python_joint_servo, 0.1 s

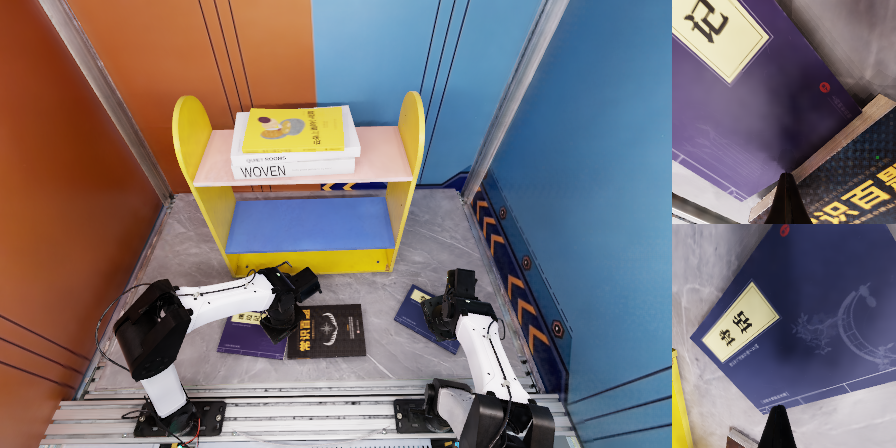R joints -11 60 33 -43 -10 65, 218 -318 60, 37 10 -92, -89 -25 -38, 0. L joints -50 104 67 -57 0 -90, 195 72 32, -2 5 -100, 64 -77 -6, 0. Camera -128 -65 873, 64 0 -77, -1 -100 0
right.servo_j([-0.194, 1.050, 0.577, -0.758, -0.175, 1.129])
right.gripper.move(0.000)
left.servo_j([-0.876, 1.808, 1.177, -0.990, -0.002, -1.567])
left.gripper.move(0.000)

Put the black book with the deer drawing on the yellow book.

right.gripper.move(0.001)
left.servo_j([-0.929, 1.899, 1.298, -1.005, 0.011, -1.562])
